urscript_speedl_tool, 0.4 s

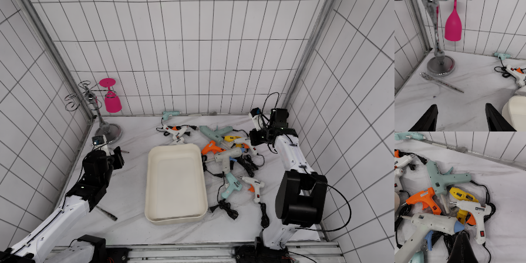R 241 713 585, -30 72 62, 92 5 38, 0. L -356 684 479, -17 35 92, 98 -3 19, 60. Camera 891, 0 76 65, 100 1 0

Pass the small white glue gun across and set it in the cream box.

speedl(in_tool([-0.051, 0.035, 0.035, 0.01, 0.02, -0.01]), a=5) # right
rq_move(143) # right
speedl(in_tool([0.001, -0.002, 0.001, 0.00, 0.00, 0.00]), a=5) # left
rq_move(91) # left
